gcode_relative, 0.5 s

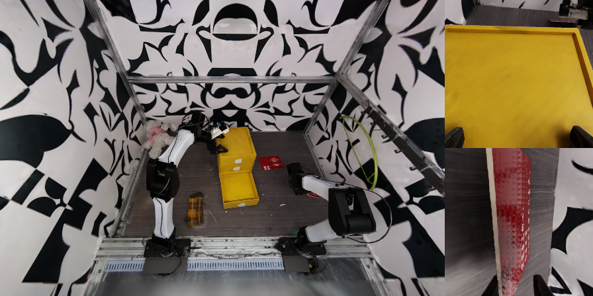R 264 -407 58, 19 -67 -71, 2 -72 69, 26. L 438 49 235, 13 -83 -55, -99 -15 0, 89. Camera -127 76 894, 63 -2 -78, -1 -100 2

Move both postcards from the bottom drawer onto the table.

T1 G91 G1 X-3.0 Y28.3 Z-25.8 A13.3 B-11.4 C6.2 S35.5
T2 G91 G1 X0.2 Y0.0 Z0.2 A0.0 B0.0 C0.0 S89.6
